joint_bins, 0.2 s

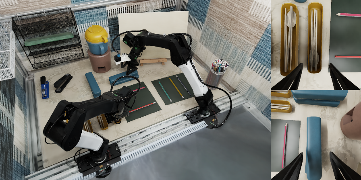R joints 26 133 120 -60 -25 -64, 438 -16 81, 4 50 -87, 100 4 7, 70. L joints -57 65 32 -41 -19 -56, 158 154 43, 40 -5 -91, 0 -100 6, 68. Camera -382 294 851, 61 -28 -74, -42 -91 0

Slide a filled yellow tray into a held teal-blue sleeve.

128 128 127 129 128 127 192 128 128 128 128 128 128 184
